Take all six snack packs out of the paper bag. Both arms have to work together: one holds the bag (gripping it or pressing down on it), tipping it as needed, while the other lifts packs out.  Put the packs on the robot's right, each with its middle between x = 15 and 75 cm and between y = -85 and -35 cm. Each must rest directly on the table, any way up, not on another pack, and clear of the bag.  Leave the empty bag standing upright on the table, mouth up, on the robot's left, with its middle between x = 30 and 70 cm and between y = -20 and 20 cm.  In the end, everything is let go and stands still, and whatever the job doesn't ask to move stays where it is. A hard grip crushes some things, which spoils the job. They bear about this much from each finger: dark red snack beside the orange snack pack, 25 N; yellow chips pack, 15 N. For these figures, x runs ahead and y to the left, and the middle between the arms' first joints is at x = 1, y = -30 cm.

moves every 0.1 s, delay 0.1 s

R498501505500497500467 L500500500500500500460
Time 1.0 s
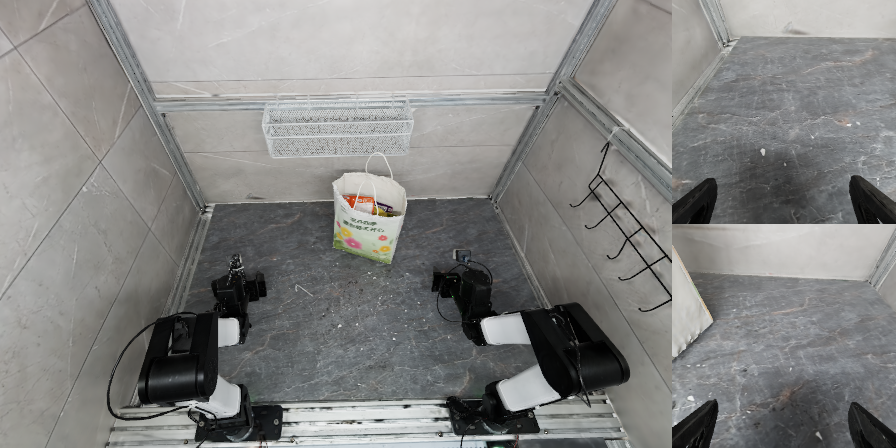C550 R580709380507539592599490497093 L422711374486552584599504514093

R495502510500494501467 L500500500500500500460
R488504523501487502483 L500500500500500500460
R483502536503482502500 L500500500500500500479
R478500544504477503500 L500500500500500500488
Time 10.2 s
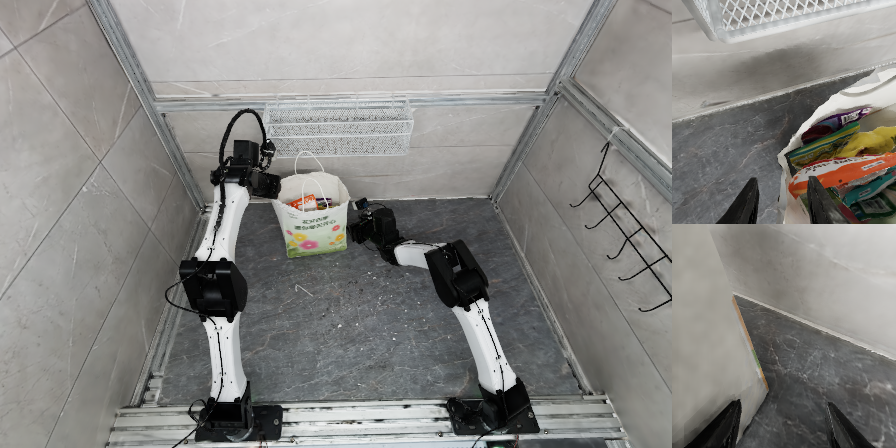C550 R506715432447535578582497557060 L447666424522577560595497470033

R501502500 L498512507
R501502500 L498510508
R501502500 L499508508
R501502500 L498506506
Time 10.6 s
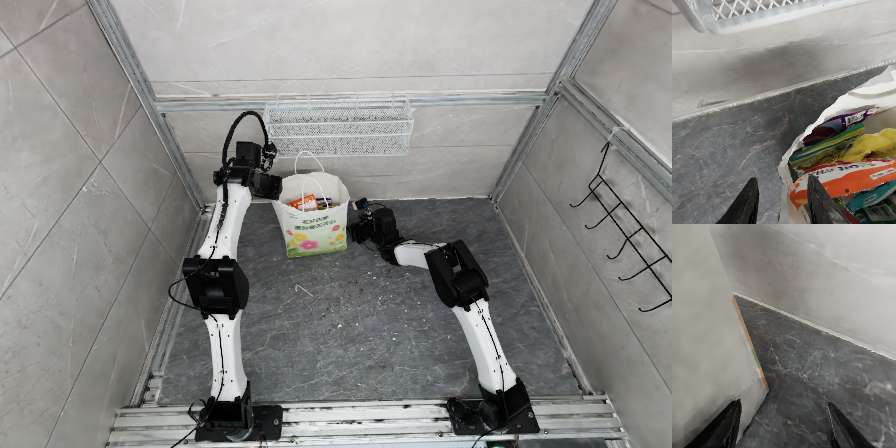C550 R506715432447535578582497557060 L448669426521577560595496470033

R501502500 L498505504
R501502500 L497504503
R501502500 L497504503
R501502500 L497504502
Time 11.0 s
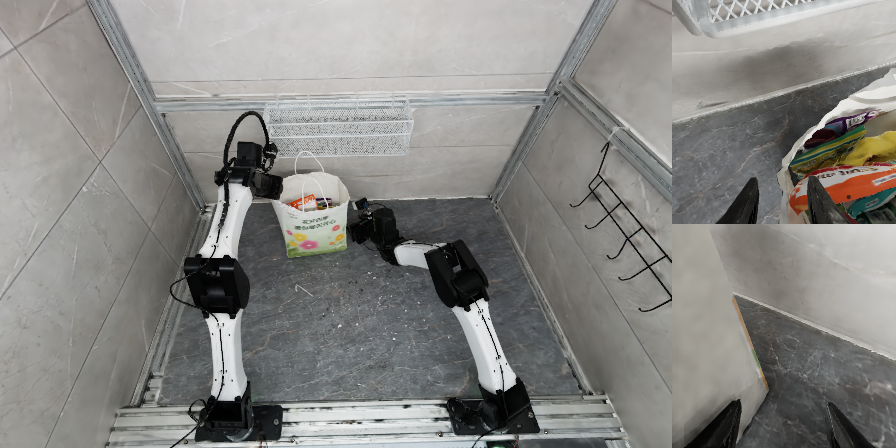C550 R506715432447535578582497557060 L448669426521577560595497471033

R501502500 L497504502
R501502500 L497504502
R501502500 L498504501
R501502500 L499504501
R501502500 L499503500
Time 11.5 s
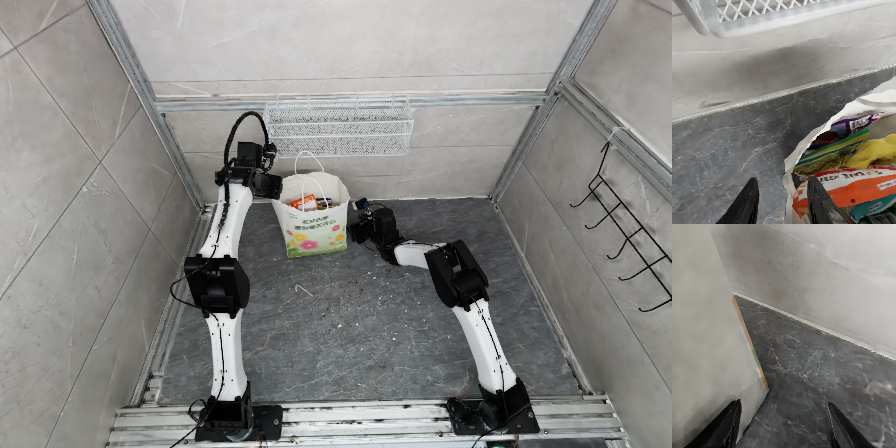C550 R506715432447535578582497557060 L447670427520577560596497472033

hold
hold
hold
L500500499500500500468
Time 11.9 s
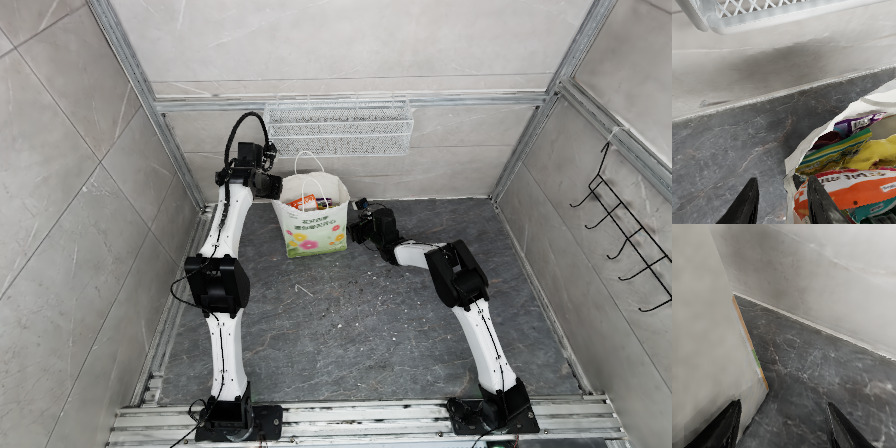C550 R506715432447535578582497557060 L447670427520577560596497473033

L500500499500500500468
L500501499500500500487
hold
hold
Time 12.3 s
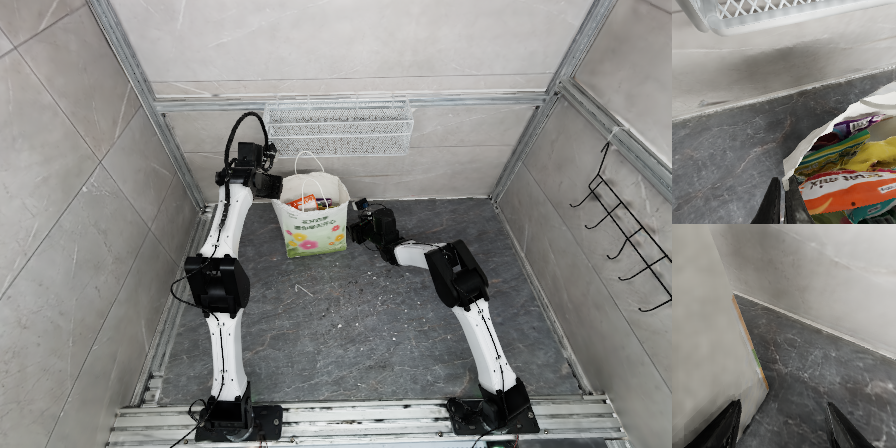C550 R506715432447535577582497557060 L447670427520577560596496473003

hold
hold
hold
hold
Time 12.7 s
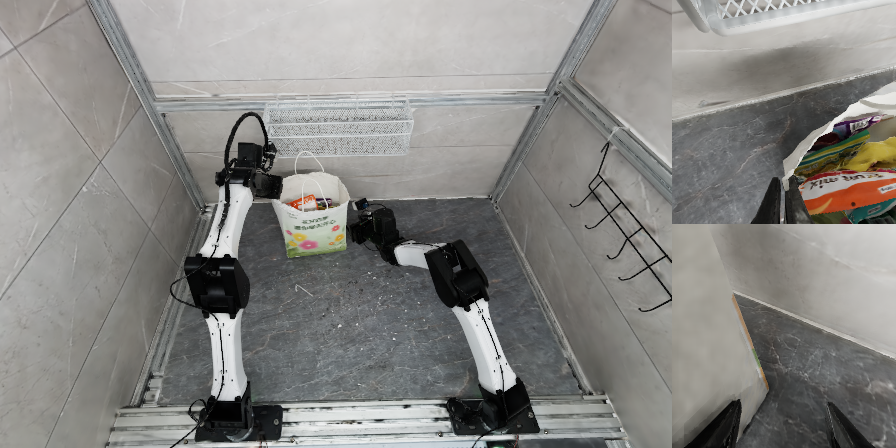C550 R506715432447535577582497557060 L447670427520577561596496473003

hold
R505500497500500499476 L500496498501501502498
R509499494500500499476 L501490496503502503498
R520495486500501499487 L503479493506503505498
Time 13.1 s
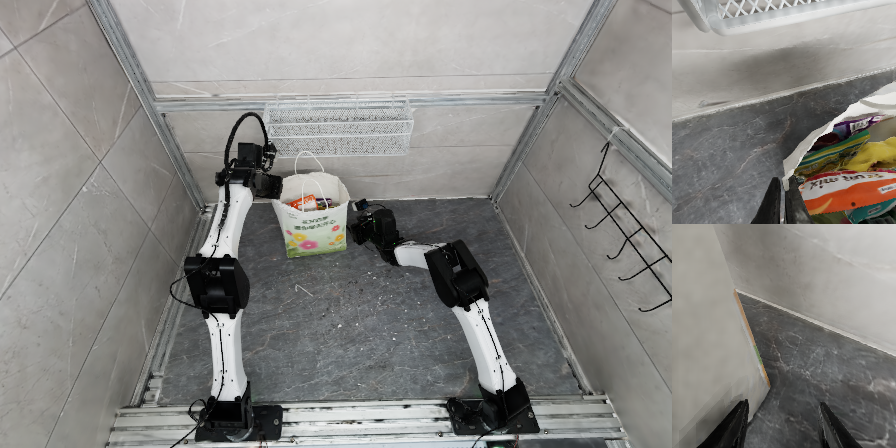C550 R506718431446537576581498558043 L447670427520577561596496473003

R529481482503502501500 L505468491509505508498
R528466486507502502500 L506464491510505508498
R531453491511502503500 L507456489512506510498
R533451492512502504500 L506448487514507512498
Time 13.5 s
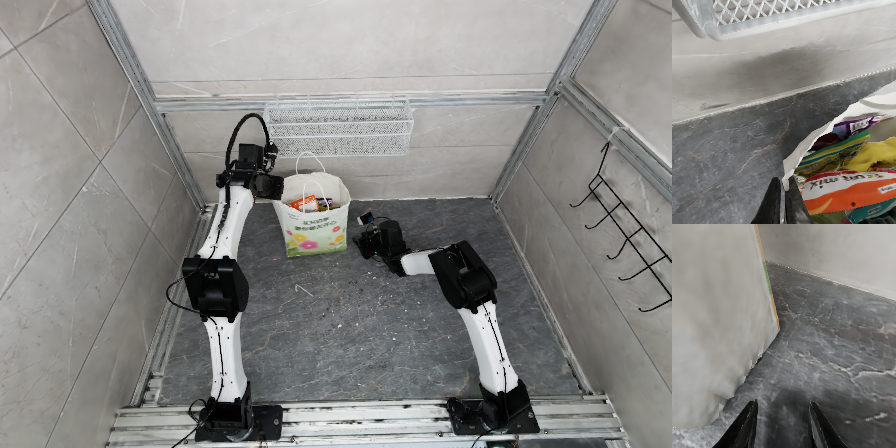C550 R512724421446544572580501560036 L449668426520575563596498472003

R537458486510502503500 L505442485516507512498
R527464493509502502500 L501446487514506511498
R525464491509502502500 L499442486514505511498
R526463487509501502500 L499437487515505511498
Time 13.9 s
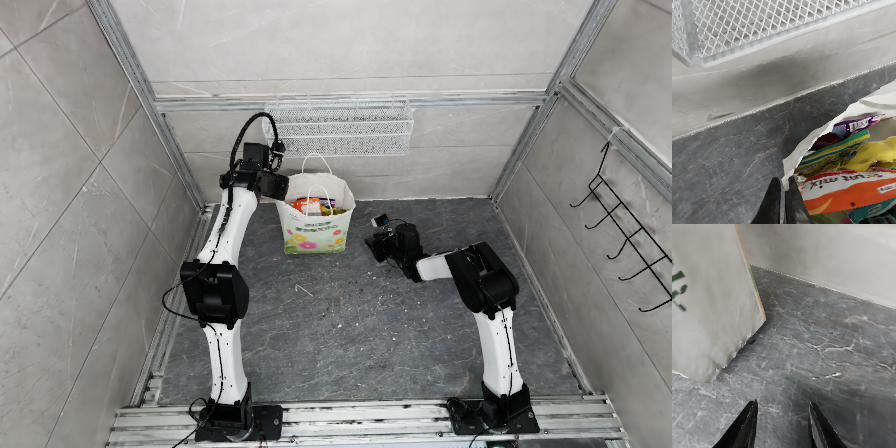C550 R523718414446542573581500559036 L453663423518573566594508466003

R532464479508500501500 L500431485516506511498
R534453474509499500500 L501423480518507514498
R524456486510500500500 L499427482517505512498
R522452479510498500500 L500421480519505513498
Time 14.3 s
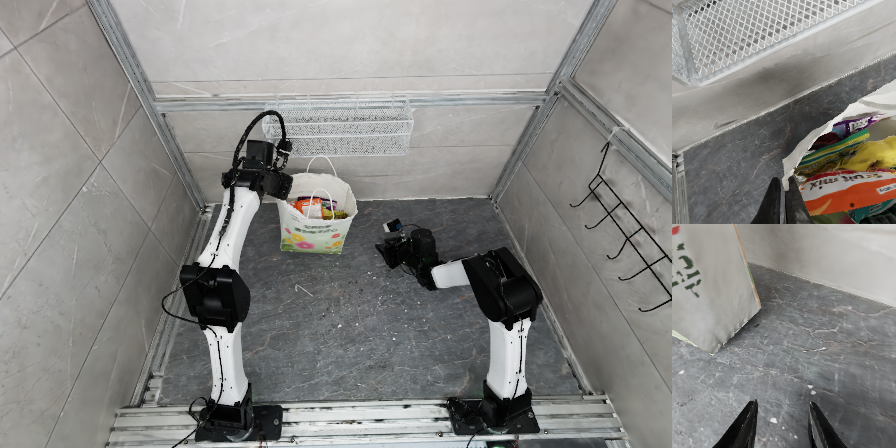C550 R531713405446542573580500560036 L455659421516573567590516460003

R515465489508499500500 L497427485518503509498
R517469481506498499500 L499428484519504509498
R518467481505499498500 L499427483520504509498
R516474484504499498500 L498431485519503507498
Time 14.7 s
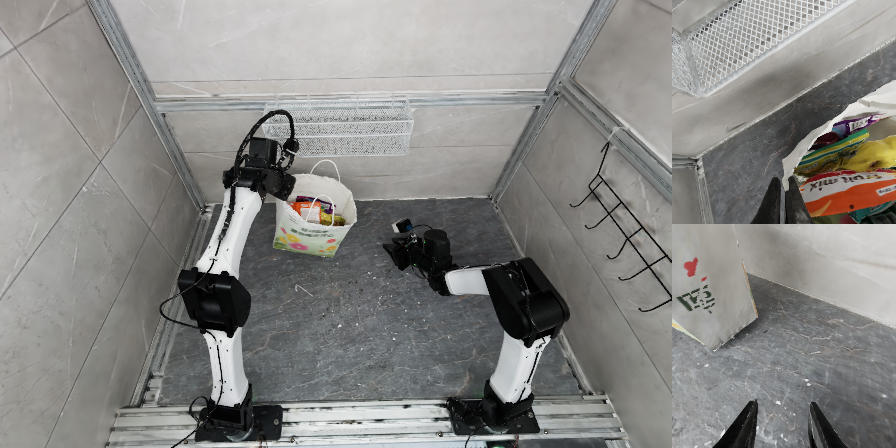C550 R535704398443538573578498563036 L457654418513572568585527455003

R516470482504499498500 L499430484520503507498
R513479490503500498500 L499434488519502503498
R516479481502499497500 L501434487520503504498
R518474477502498497500 L502432486521503505498
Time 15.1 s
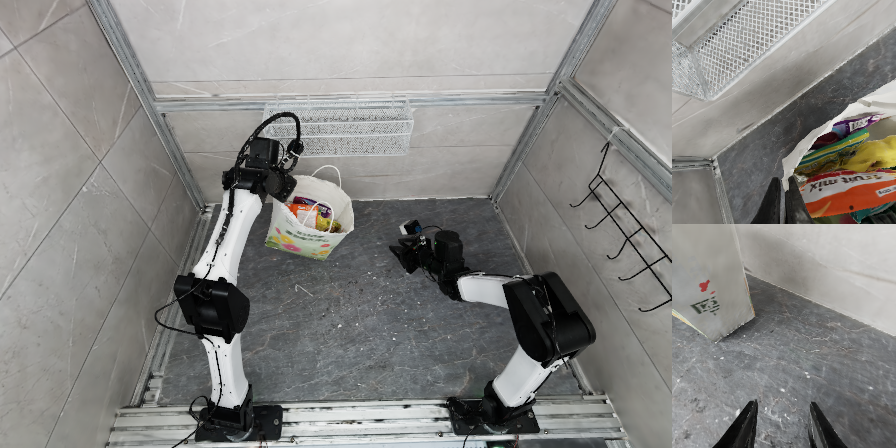C550 R538697392441537572576495565036 L458651414510572569581535452003

R521470471503498497500 L505431483521504507498
R517474480503499497500 L502432486520503506498
R516477478502498497500 L501433486520503505498
R517481475500498496500 L501434485520504505498
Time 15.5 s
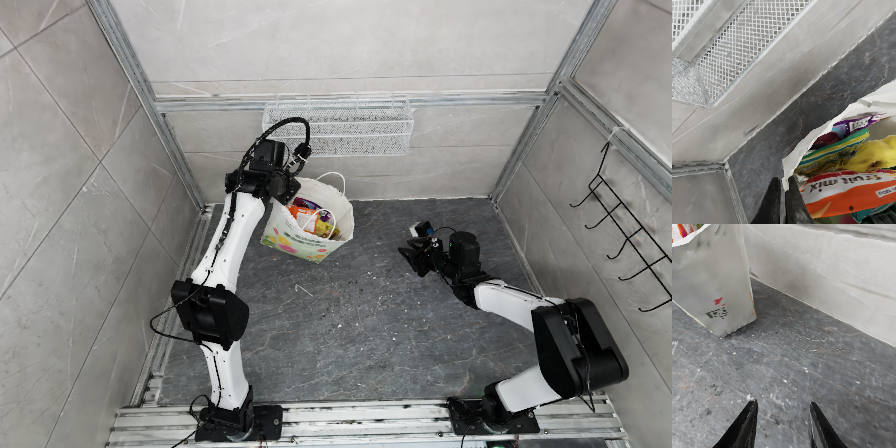C550 R542688384439535571574492567036 L461649411508571570573544448003

R521478468500498496500 L503434482520504507498
R516480476501498497500 L500435485519503505498
R514481475500498497500 L500435486519503505498
R514485473499497496500 L501436485519503505498
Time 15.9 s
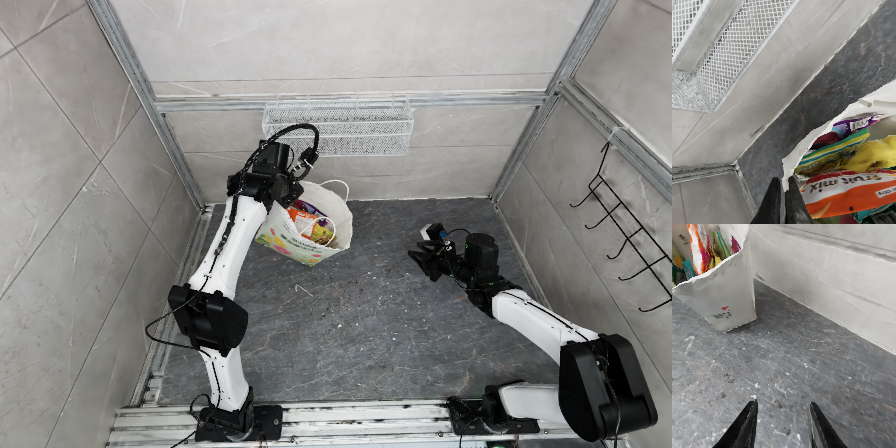C550 R547681376438535570572490569036 L463648407506571570566550444003

R517480468499497496500 L503435482519504506498
R508475465500497496500 L503436478519505508498
R497475464500496496500 L503437477519506508498
R493479470499497496500 L502437480519505506498
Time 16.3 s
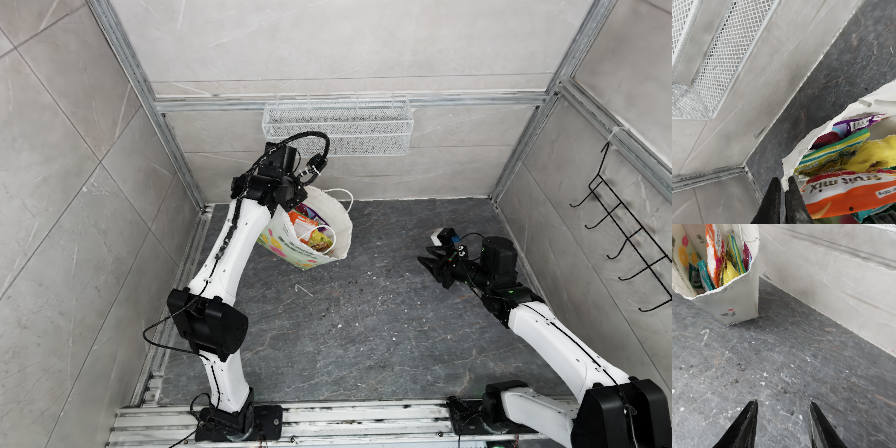C550 R550675367436536568569488571036 L466647403504571570556556439003

R484478474500497496500 L501438481519504506498
R478477478501498496500 L502439483519504505498
R474476478501499496500 L502439483520505505498
R486480488501503497500 L499439487520503502498
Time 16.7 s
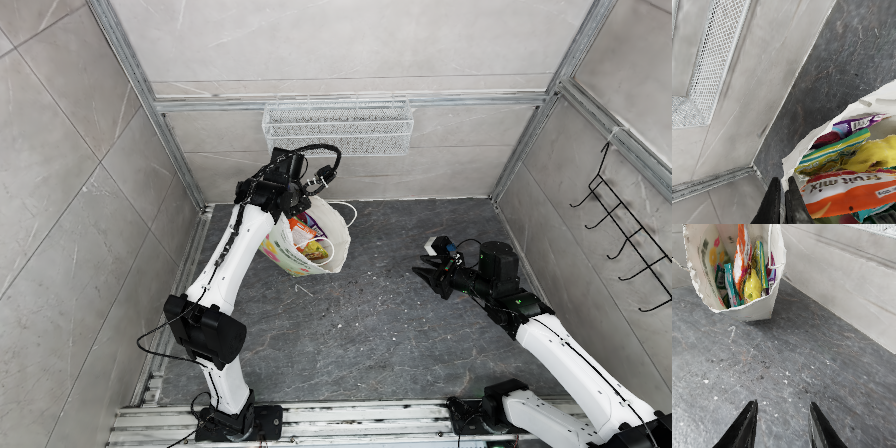C550 R542670356431539561561486578036 L469648398503573568544561434003

R488479490502505497500 L498441488520502502498
R486478490502505497500 L499443488520503502498
R477474485503503497500 L501444487520504504498
R487475491503505499500 L499444490520502502498
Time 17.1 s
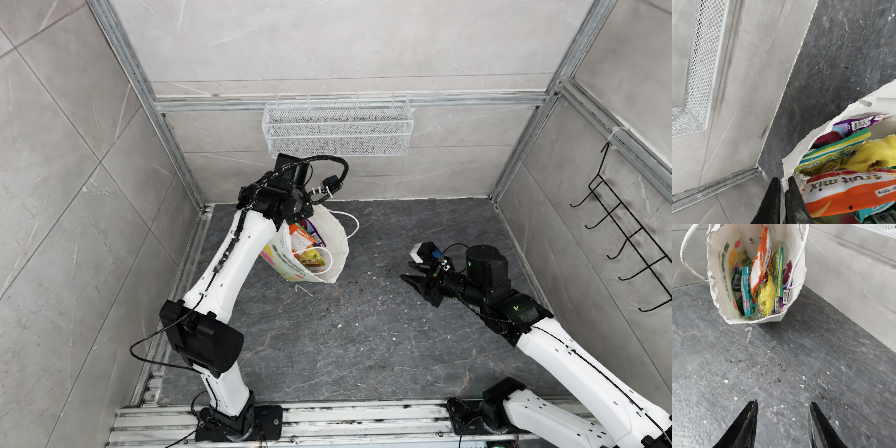C550 R533666349430542558557485581036 L471649393502573568535563431003

R491476495503507499500 L498445492519502502498
R494479496503507499500 L496446493519501501498
R490477495503506499500 L496447494519501501498
R492478496503505500500 L495447494519500500498
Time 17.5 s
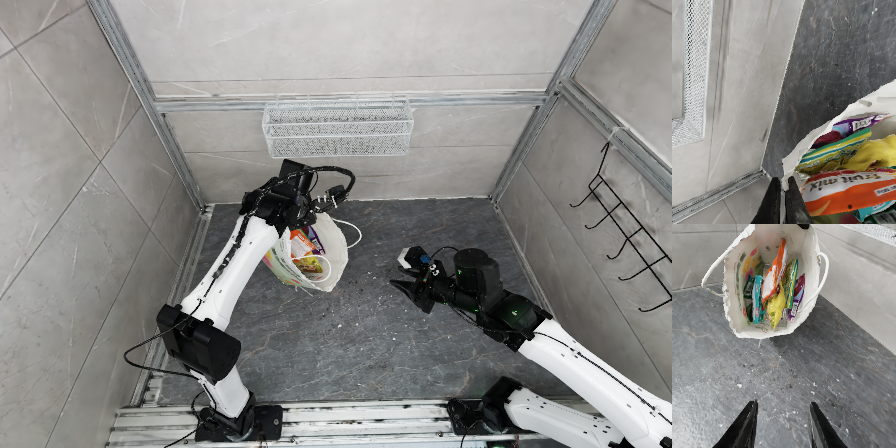C550 R527662344429542556554483582036 L474650390503574567526565428003

R495481500503506500500 L494447496519499500498
R498485503502507500500 L493447498519499499498
R499487504502506500500 L493447499518498499498
R499485504503506500500 L492448499518498499498
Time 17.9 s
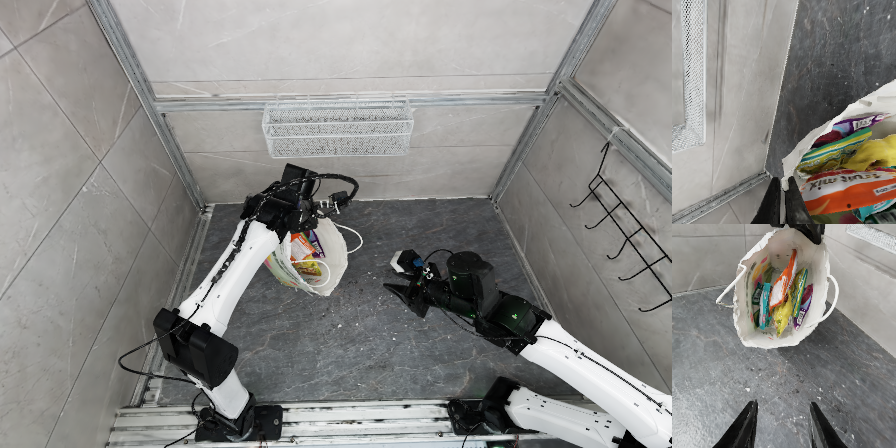C550 R523660340429543556553482583036 L475651388503573568522566428003

R499484503503505501500 L492449499518498499498
R498483503503505501500 L492449498518498499498
R498483503503505501500 L492450498517498499498
R499485504503505501500 L491450500517497499498
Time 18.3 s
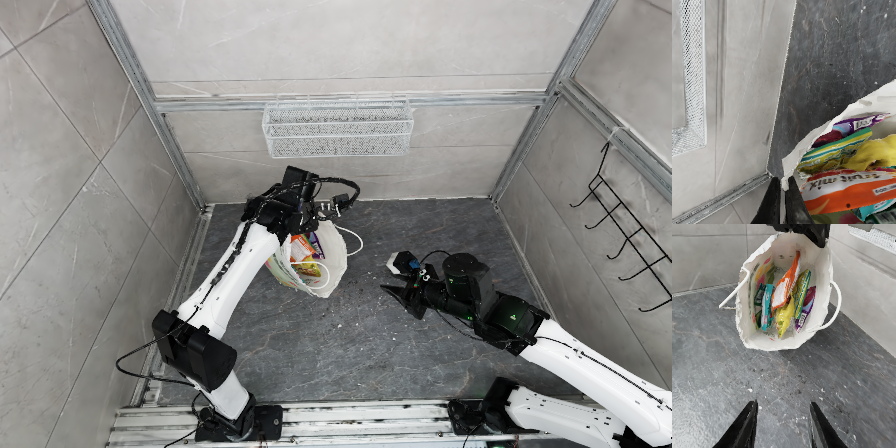C550 R521659339429543556553481583036 L476651387504573569519567428003

R502486506503505501500 L491450500517497498498
R504487507503506501500 L490449501517496498498
R504487508502505502500 L489449501517496498498
R504486507503505502500 L489449501516496498498
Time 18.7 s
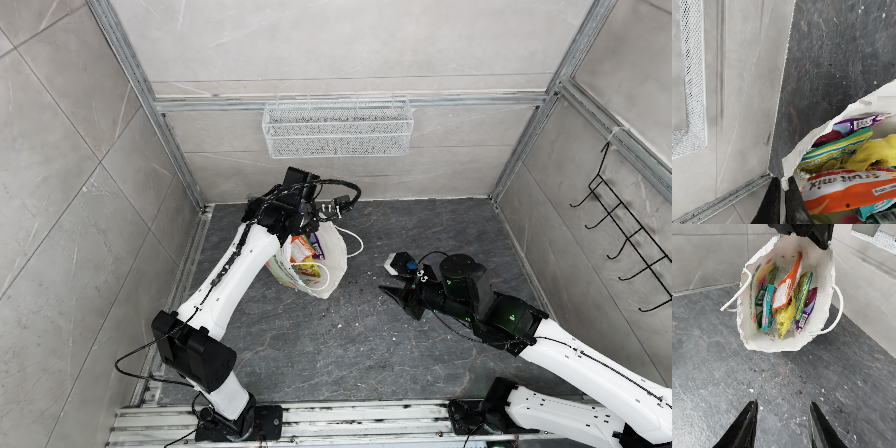C550 R520659338429544556553481582036 L476651387504573569518567428003

R503486507503505502500 L489449501516496497498
R503488506503504502500 L491450501516497497498
R502492504502503501500 L494453502515498496498
R501496502 L498461504513499495498
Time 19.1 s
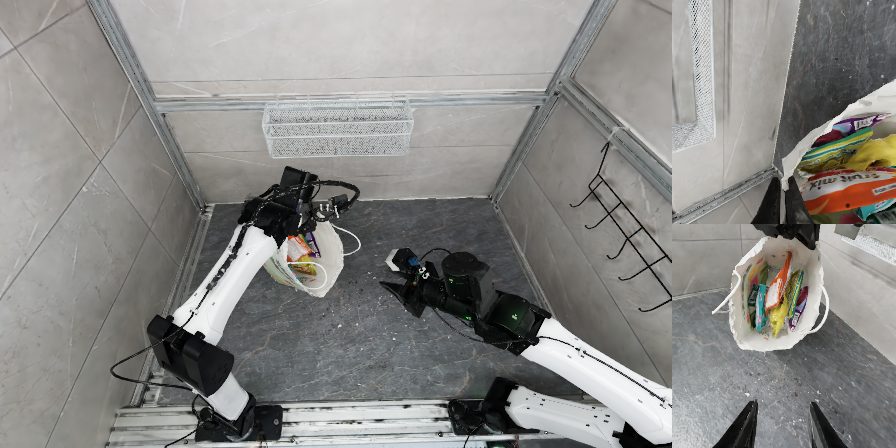C550 R521656340431542559556480580036 L474647386501570572518570431003

R501497501 L502474507509499496498
L505489508505500497498
L506501506
L504507505
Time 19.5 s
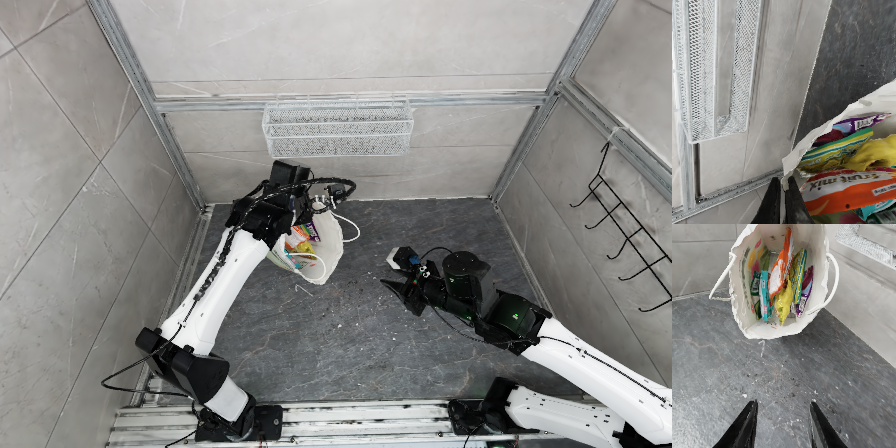C550 R521655340432541560557479579036 L473637386501561579521577440003

L504509504
L504509504
L504509503
L503508503
L503508503
L502507502
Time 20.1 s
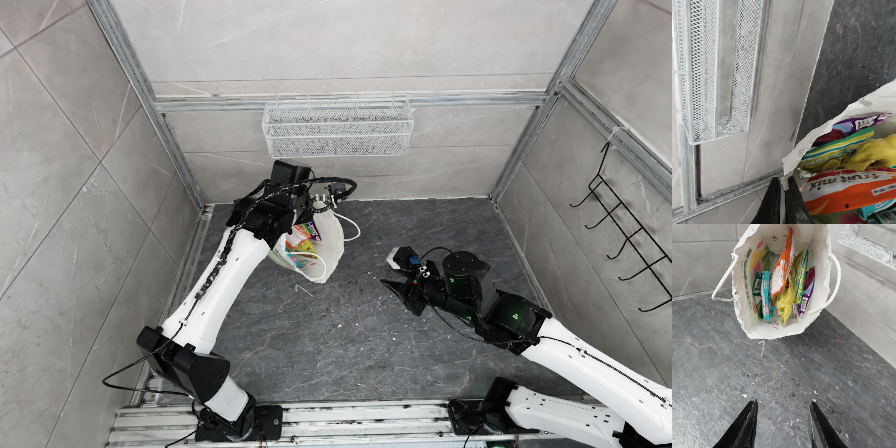C550 R521655340432541560557479579036 L473637387502561579521577440003

L502505500
L501503499
L501502499
hold
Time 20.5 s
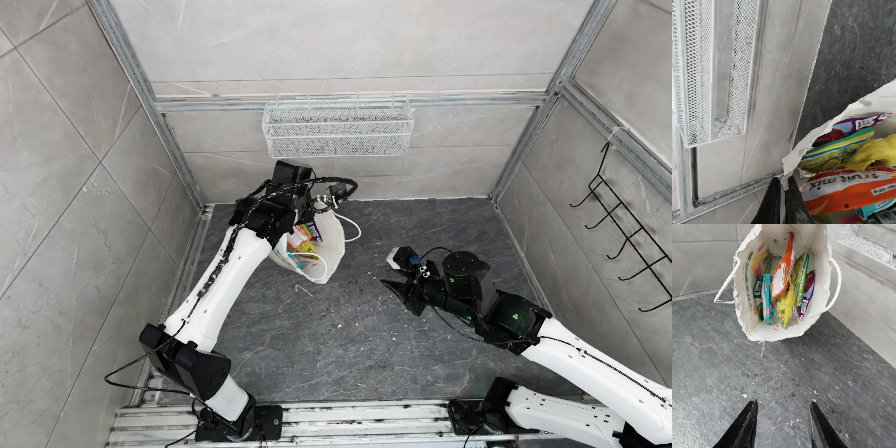C550 R521655340432541560557479579036 L474638387502562579521577439003

hold
R499500501 L500504499
R498501501 L500506499
R493504505 L499511499
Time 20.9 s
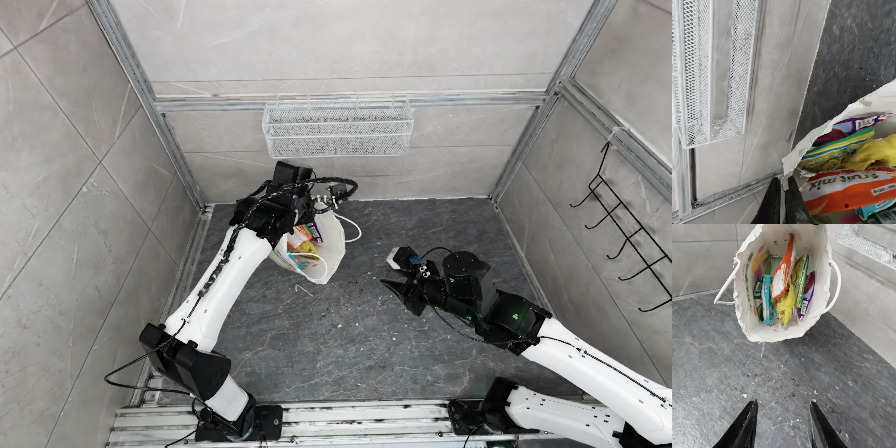C550 R521655340432541560557479579036 L474640387502562578521576439003

R487508509 L499513498
R477515516 L498512498
R470521521 L498507496503500498498
R468523524 L497497495505500498498
